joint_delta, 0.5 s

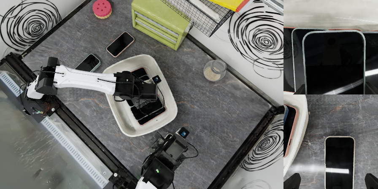R joints 4 63 49 -55 0 3, 242 -289 128, 37 2 -93, 2 -100 -1, 93. L joints -50 130 113 -64 -12 -33, 335 -48 75, 28 0 -96, -28 -96 -8, 74. Camera 187 -200 902, 18 17 -97, 68 -73 0

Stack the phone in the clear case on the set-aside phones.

R741614599452614838501 L531276323502504499488
